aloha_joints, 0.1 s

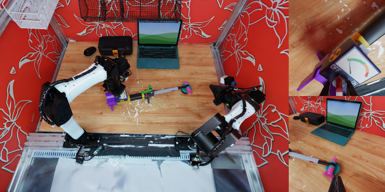R joints -53 67 45 -49 -72 -71, 250 -373 201, 82 50 -29, 52 -86 0, 0. L joints -37 96 81 -75 0 -6, 237 123 126, 0 1 -100, -51 -86 -1, 26. Camera -154 -33 869, 46 0 -89, 2 -100 1
[-0.638, 1.672, 1.408, -1.302, -0.007, -0.105, 0.27, -0.922, 1.175, 0.794, -0.859, -1.250, -1.236, 0.00]

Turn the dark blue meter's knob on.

[-0.638, 1.672, 1.408, -1.302, -0.007, -0.104, 0.24, -0.922, 1.175, 0.794, -0.859, -1.250, -1.236, 0.00]
